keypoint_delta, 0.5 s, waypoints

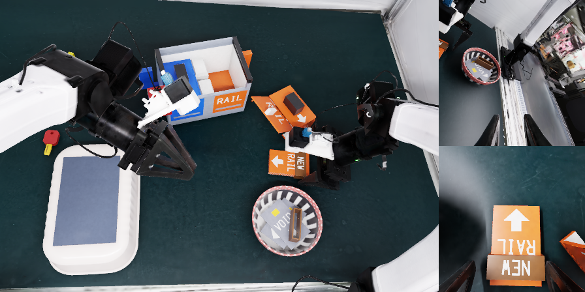R 242 690 298, -52 85 4, 9 1 100, 75. L -5 519 212, 86 29 -42, -12 -69 -72, 25. Camera 714, 8 90 44, 100 -9 0

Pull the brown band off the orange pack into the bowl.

R496508503499501501502498510 L500500500499497497500503503
